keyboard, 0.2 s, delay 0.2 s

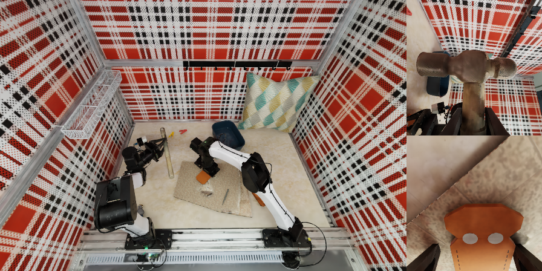R 28 857 455, 0 100 -1, 75 -1 -66, 80. L -189 664 515, 63 2 78, -1 -100 4, 22. Camera 884, 1 76 64, 100 -1 0

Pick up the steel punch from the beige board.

R> f1 x1 L> x22
